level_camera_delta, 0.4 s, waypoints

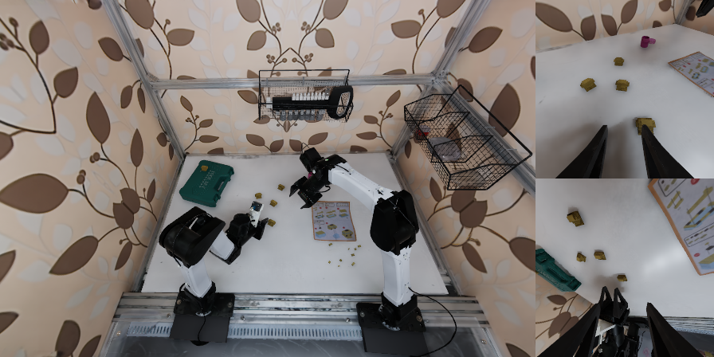R 91 748 493, -42 91 4, 62 32 -71, 60. L -56 835 466, 46 47 76, 86 -1 -51, 45. Camera 881, -3 78 63, 100 4 0

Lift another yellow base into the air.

R500500500500500500501 L524505480502499499501
